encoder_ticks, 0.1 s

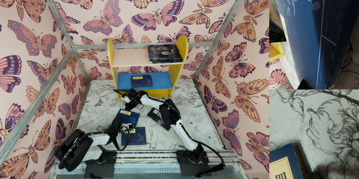R joints 44 146 119 -37 -23 5, 374 152 14, 2 57 -82, 70 -59 -40, 0. L joints -35 74 9 22 -22 79, 260 200 27, 77 -8 -63, -61 19 -77, 23. Camera -126 66 883, 64 1 -77, -1 -100 -2
2550,3704,3400,1631,1787,2107,0,1652,2887,2150,2300,1796,2946,23

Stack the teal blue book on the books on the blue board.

2561,3697,3398,1603,1788,2107,0,1650,2890,2148,2320,1789,2949,0
